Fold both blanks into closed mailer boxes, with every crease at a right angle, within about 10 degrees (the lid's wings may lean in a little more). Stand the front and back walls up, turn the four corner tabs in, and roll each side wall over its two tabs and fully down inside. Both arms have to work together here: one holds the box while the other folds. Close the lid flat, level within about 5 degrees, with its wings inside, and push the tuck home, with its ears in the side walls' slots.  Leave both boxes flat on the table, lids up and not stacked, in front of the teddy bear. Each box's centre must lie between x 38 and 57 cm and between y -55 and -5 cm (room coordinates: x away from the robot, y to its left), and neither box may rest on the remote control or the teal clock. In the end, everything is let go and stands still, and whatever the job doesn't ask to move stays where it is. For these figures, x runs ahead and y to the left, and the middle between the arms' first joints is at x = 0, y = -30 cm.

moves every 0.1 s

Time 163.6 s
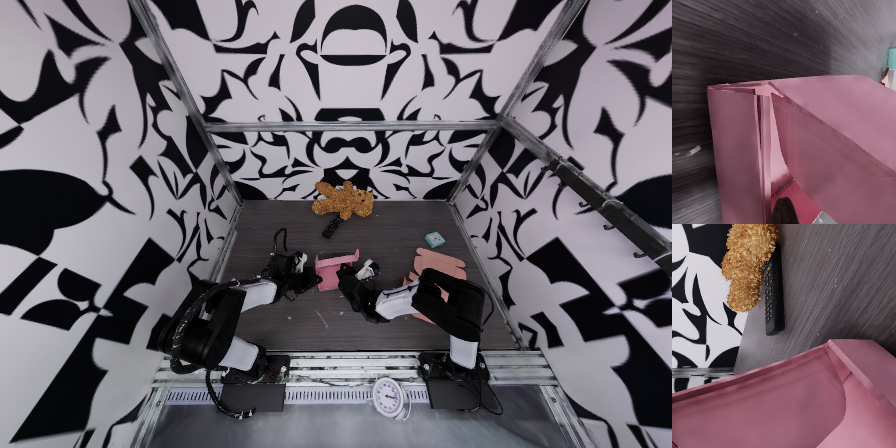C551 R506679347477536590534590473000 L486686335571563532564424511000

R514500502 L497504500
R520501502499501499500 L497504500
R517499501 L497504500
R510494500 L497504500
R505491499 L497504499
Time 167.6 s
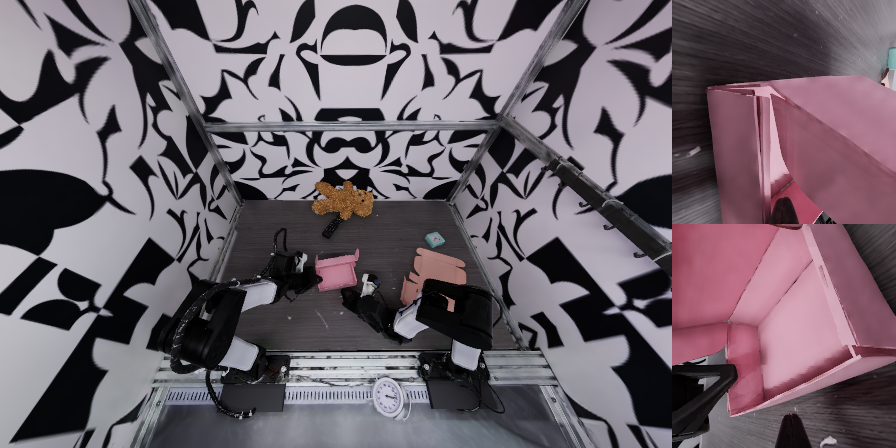C551 R505689324442544568556583494000 L486686336570563532564424511000

R521493472494471492500 L497504499
R537483484494462493500 L497504499
R543475502495458497500 L497504499
R536483530497464499500 L497504499
R525494539497468499500 L497504499
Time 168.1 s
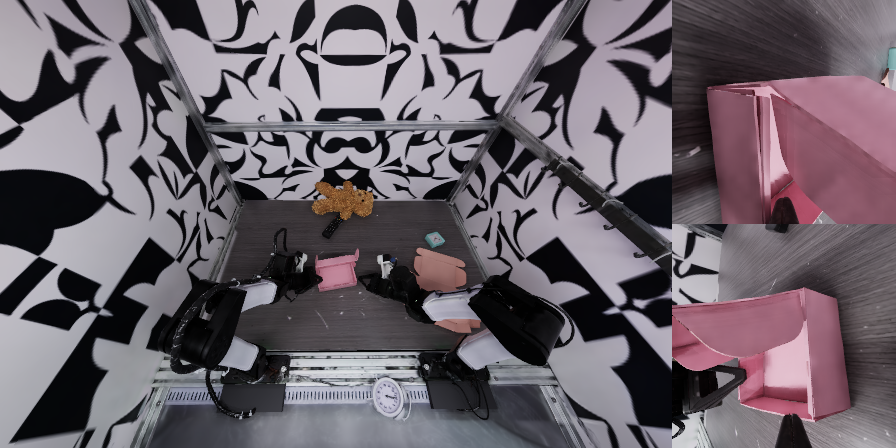C551 R523679336427547550558581508000 L486686336570563532564424511000

R501500539497476500500 L497504499
R488502535497484500500 L497504499
R483505515497490500500 L497504499
R485505503497495499500 L497504499
R487504495497497499500 L497504499
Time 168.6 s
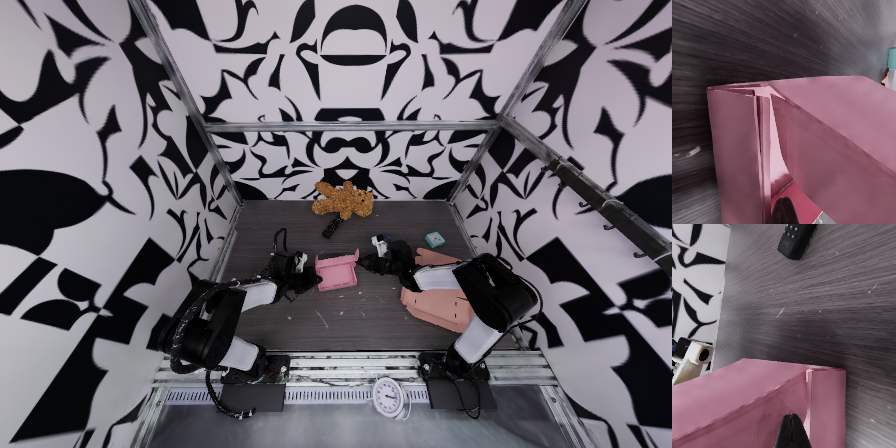C551 R520678350421547540556581516000 L486686336570563532564424511000

R486504493497497499500 L498504499
R490503496497498499500 L498504499
R495503497497499499500 L497504499
R499503498497500499500 L497504499
R499503497497500499500 L497504499
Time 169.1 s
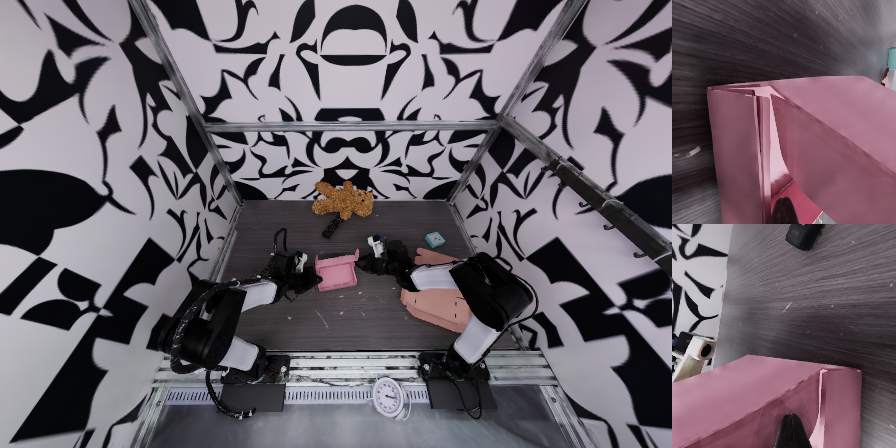C551 R517678349420547538556581518000 L486686336570563532564424511000

R499503497497500499500 L497504499
R499503497497500499500 L497504499
R499503497497500500500 L497504499
R499502498 L497504499
L497504499
